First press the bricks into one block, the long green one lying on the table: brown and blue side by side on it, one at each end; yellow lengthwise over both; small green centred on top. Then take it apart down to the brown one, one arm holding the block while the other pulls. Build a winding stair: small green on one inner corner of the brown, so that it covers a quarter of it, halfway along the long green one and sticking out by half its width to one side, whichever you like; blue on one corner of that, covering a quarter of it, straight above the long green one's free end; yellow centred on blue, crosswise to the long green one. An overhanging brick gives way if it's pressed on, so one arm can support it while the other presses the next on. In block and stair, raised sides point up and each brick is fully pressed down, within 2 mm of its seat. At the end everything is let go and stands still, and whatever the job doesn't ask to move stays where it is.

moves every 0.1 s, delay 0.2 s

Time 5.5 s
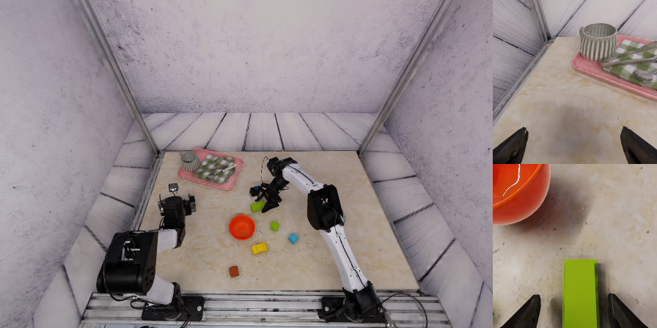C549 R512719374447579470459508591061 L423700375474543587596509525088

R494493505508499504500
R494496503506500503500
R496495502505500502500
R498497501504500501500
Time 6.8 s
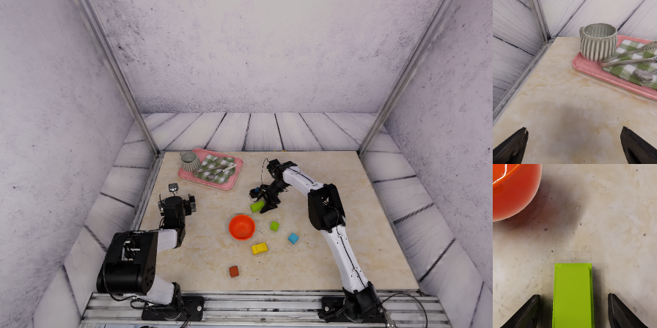C549 R510721375443578474459501591041 L423700375474543587596509525088

R502497503502500500470
R501497503501500500470
R501497503501500500470
R501497503
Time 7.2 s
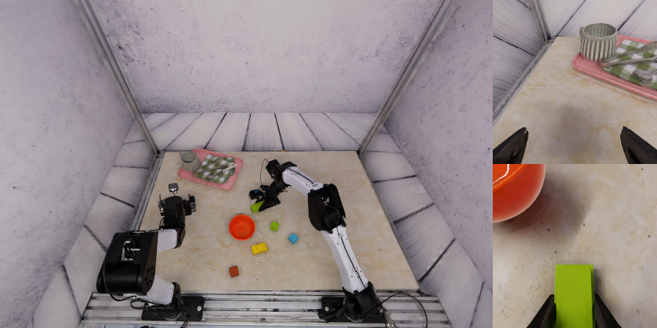C549 R511721374444579474458501591031 L423700375474543587596509525088

R501497503
R500497503
R500497502
R499497501
R499498499
R499498499
R499499499
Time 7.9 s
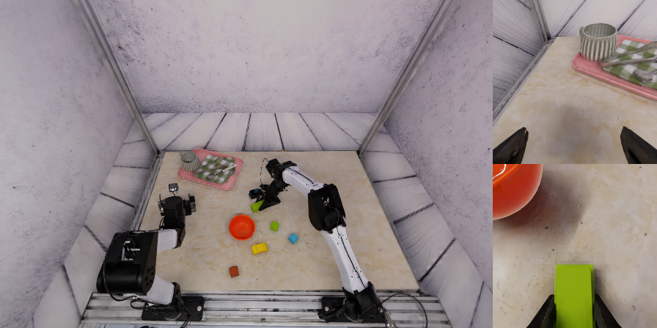C549 R511721375445580475458500591031 L423700375474543587596509525088

hold
R498500499
R498499499
hold
R505492498
R510484496500501501490
R516471492502504502490
R523461490503508503490
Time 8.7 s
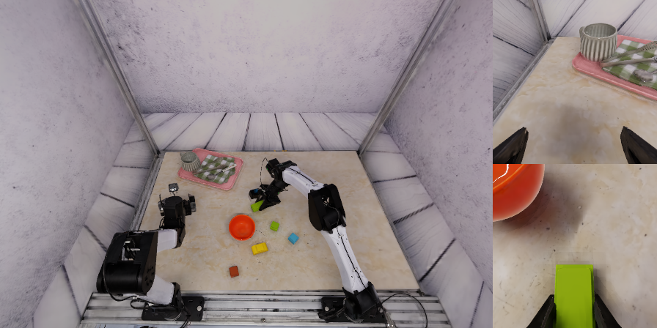C549 R511720374445580474458501591031 L423700375474543587596509525088

R528463477505513503490
R529470466506517503490
R528487447503520502490
R524497443502521501490
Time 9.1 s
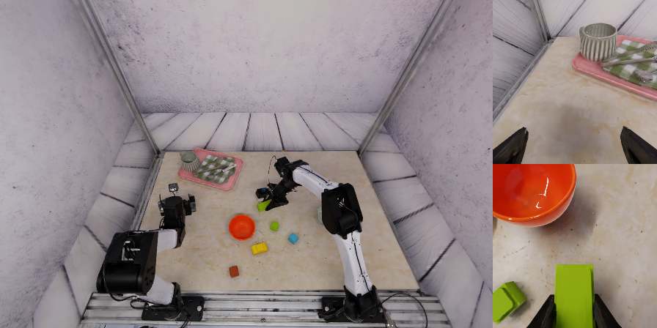C549 R521708364443579480466499594031 L423700375474543587596509525088

R520506443502521501490
R516510443501521500490
R510512447502518499490
R505512450502515499490
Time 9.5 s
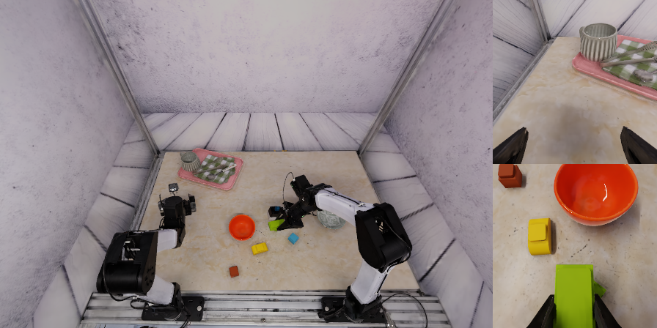C549 R530706339439579489484501599031 L423700375474543587596509525088

R500514459503511500490
R499518464503508500490
R495523474503506500490
R492526482503505500490
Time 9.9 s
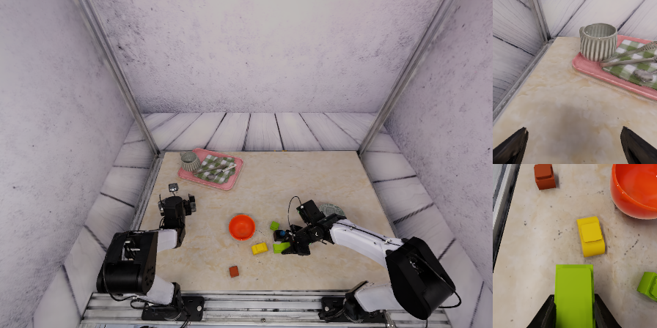C549 R531709319439579494491501600031 L423700375474543587596509525088

R490526491503505500490
R490525496503504500490
R494522498502504500490
R498521497501503498490
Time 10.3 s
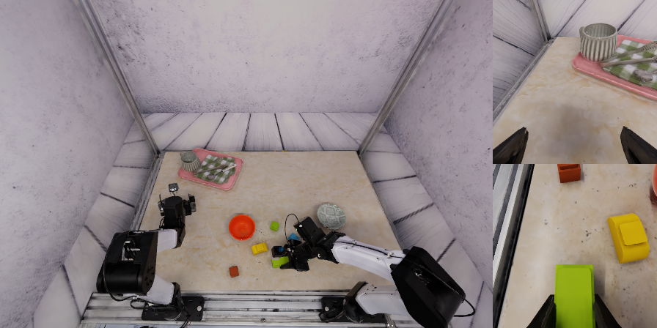C549 R529716311439579494491501600031 L423700375474543587596509525088

R500516499501503498490
R500511502501503498490
R502510503501503498490
R503510502501503498490
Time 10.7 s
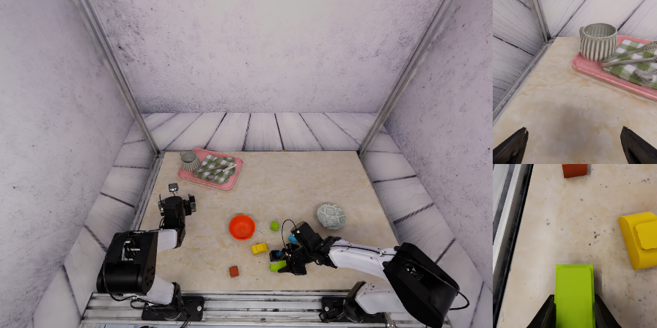C549 R528719310439579493491501600031 L423700375474543587596509525088

R503510502501502498490
R503510502501502498490
R502508501
R501504502
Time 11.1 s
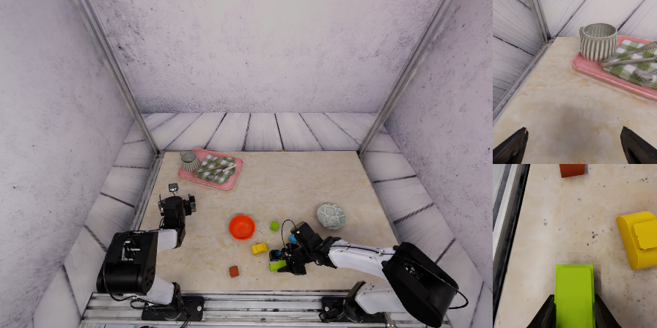C549 R528720310439579494492501600031 L423700375474543587596509525088

R500501502
hold
hold
hold
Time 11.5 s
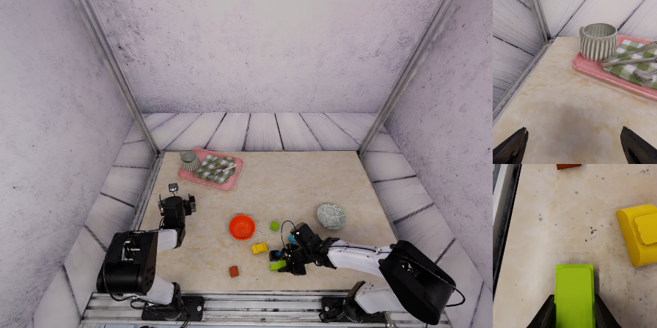C549 R528721311440580496493500600031 L423700375474543587596509525088

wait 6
R500501499499500500530
R500501499499500500530
R500500499499500500526
hold
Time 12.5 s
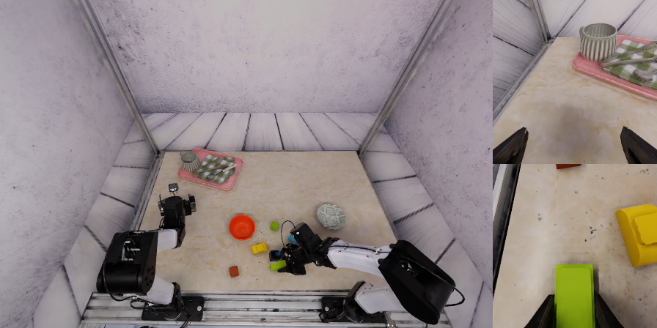C549 R528721310440580496493501600058 L423700375474543587596509525088

hold
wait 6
R504496496498500499500
R510493493496500496500
R512482493497500494500
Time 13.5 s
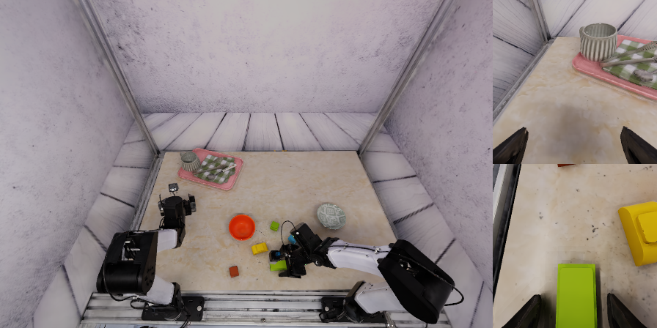C549 R529721310441580494493502600059 L423700375474543587596509525088

R510471496498500492500
R492461503502499489500
R477459505504498485500
R457472499505495481500
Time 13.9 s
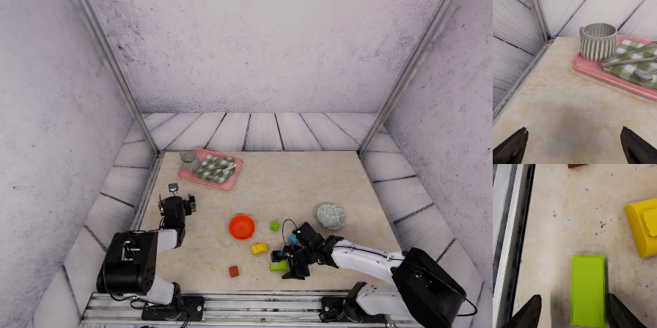C549 R530714309445583492494505600059 L423700375474543587596509525088

R447487497505494477500
R446500495505494476500
R449502497505495477500
R453499500506496483500
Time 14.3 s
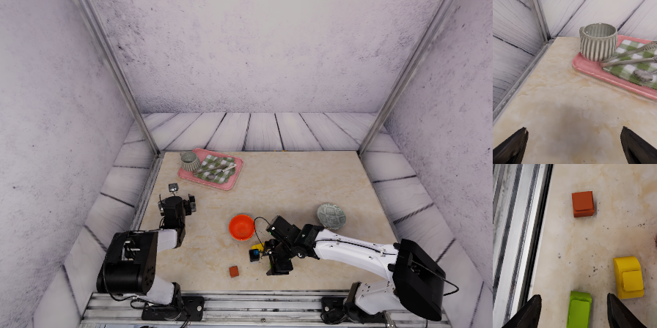C549 R509705306460591489480503598059 L423700375474543587596509525088

R454498501507497486500
R460503501506498491500
R463509501506499494500
R477517503504500496500
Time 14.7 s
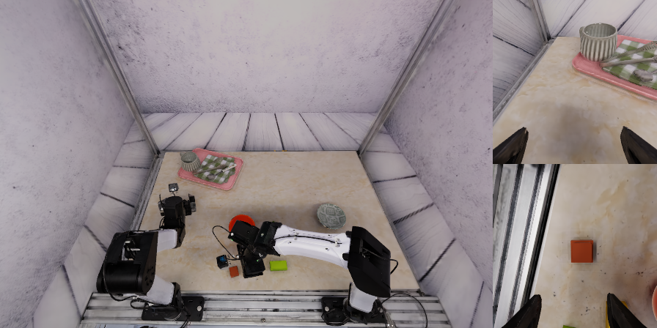C549 R490704305471595490474502596059 L423700375474543587596509525088

R486521505504500498500
R496519506503501498500
R498516506503500499500
R501513505503500498500
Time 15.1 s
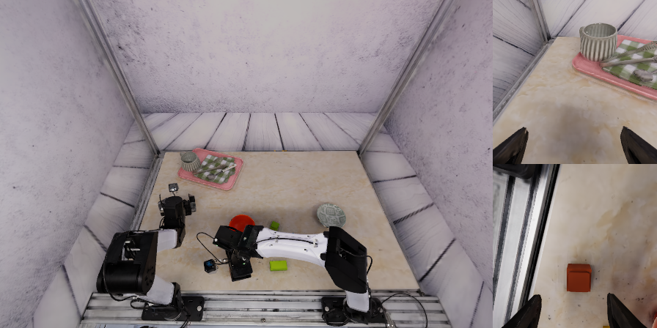C549 R485709304474596490473502596059 L423700375474543587596509525088

R501512504503500498500
R501510504503500498500
R501508504503500498500
R501508504503500498500
